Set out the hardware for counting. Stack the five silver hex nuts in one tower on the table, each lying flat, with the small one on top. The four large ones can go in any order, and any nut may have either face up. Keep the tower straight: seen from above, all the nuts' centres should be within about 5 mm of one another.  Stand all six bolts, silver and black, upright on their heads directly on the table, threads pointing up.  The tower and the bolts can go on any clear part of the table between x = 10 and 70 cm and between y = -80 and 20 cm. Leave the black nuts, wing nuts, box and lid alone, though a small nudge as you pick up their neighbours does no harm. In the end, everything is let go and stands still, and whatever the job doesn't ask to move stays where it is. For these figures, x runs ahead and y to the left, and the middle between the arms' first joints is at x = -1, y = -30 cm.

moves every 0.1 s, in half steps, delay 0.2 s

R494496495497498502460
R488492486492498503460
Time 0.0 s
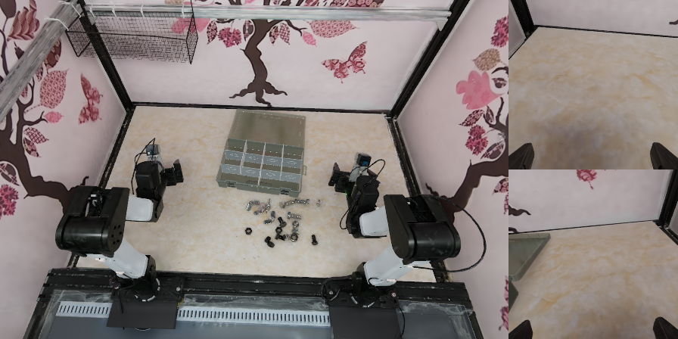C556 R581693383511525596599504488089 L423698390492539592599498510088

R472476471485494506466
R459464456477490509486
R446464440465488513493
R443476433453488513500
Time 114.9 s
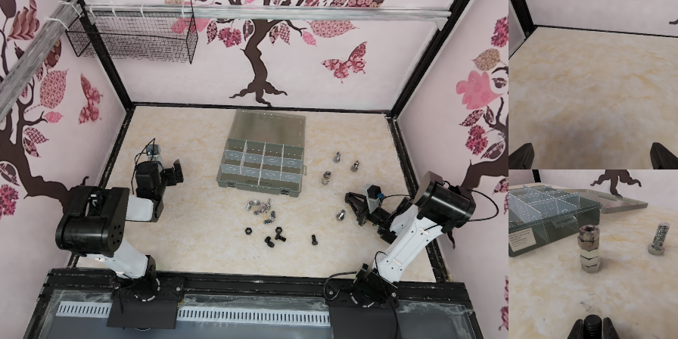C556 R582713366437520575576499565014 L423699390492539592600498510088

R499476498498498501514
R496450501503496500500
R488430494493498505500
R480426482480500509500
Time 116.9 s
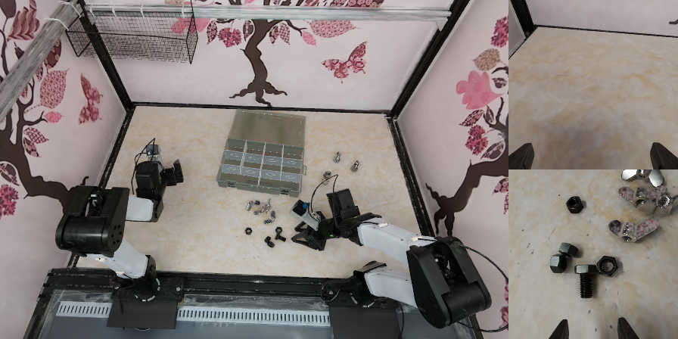C556 R532712329428569510536525590035 L423699390492539592600498510088

R479476512515494511500
R481476511514494512500
R481476511512494511500
R481476511512494511500
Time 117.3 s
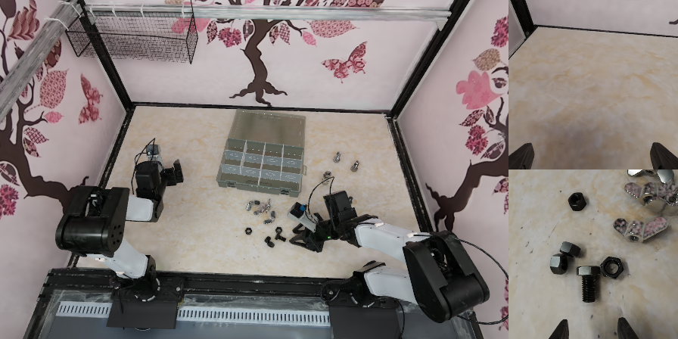C556 R531712329429569510536524590035 L423699390492539592600498510088

R483478507511494512500
R486480505509496509500
R490484502506496508500
R493490497502496506500
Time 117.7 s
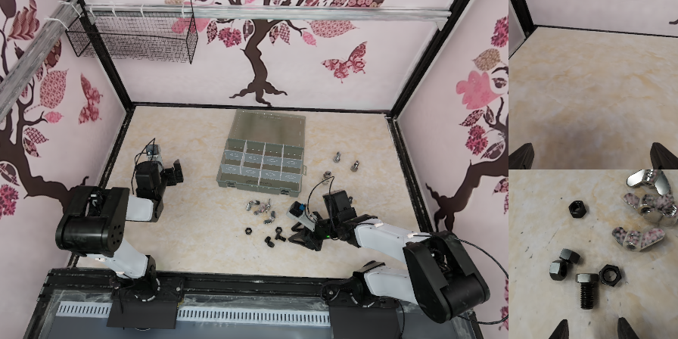C556 R530711330427567513534520592035 L423699390492539592600498510088

R498498497
hold
hold
R502504499
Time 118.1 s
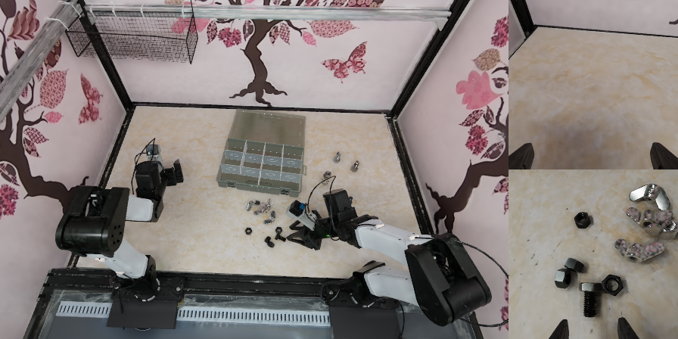C556 R529709330424564512532520592035 L423699390492539592600498510088

R502504499
R502504499
R503504500
R503504500
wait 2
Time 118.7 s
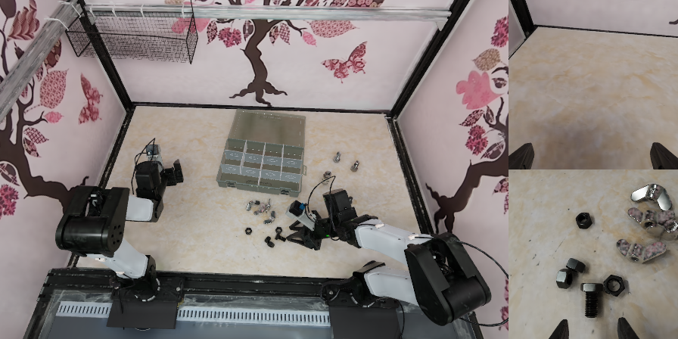C556 R529709330424564512532521592035 L423699390492539592600498510088

hold
R500502500499502498495
R497506500499502498495
R494514499499502498492
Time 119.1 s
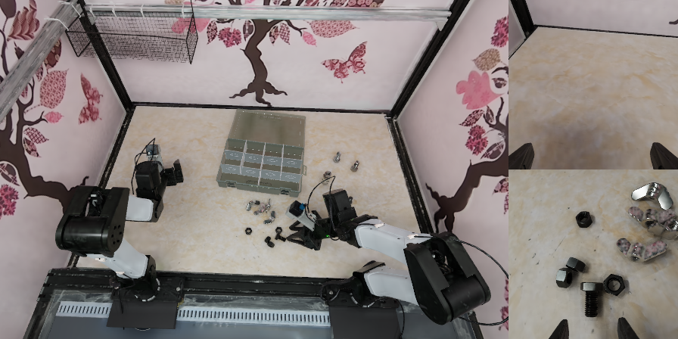C556 R529709330424564512532521593034 L423699390492539592600498510088

R493520500499502498495
R488522501
R487520506
R487518509504504499500
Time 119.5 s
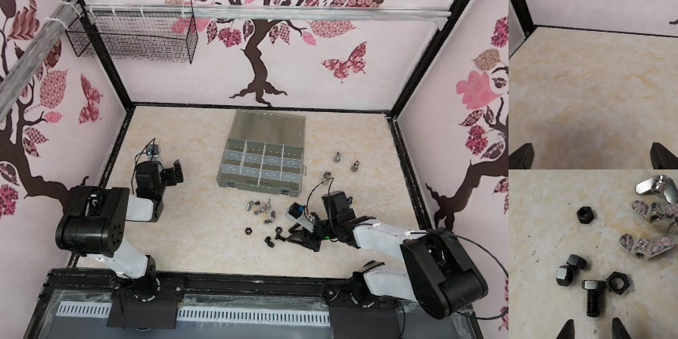C556 R528712329424565510531523592027 L423699390492539592600498510088

R488518511506506498500
R488514511506506498500
R489512512506506498500
R492510516504506499500
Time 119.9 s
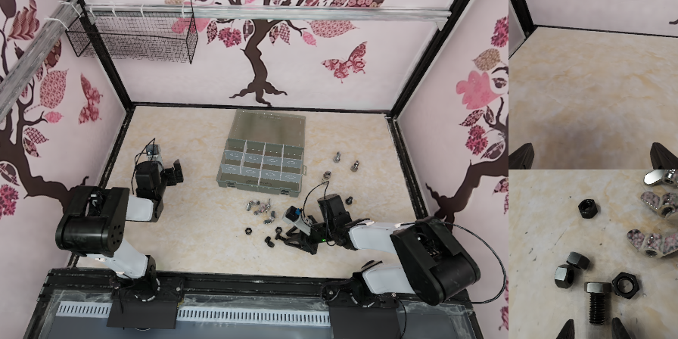C556 R526716328425565509531523592027 L423699390492539592600498510088

R492510513504506499500
R492508513504504499500
R492506510504504499500
R495504511
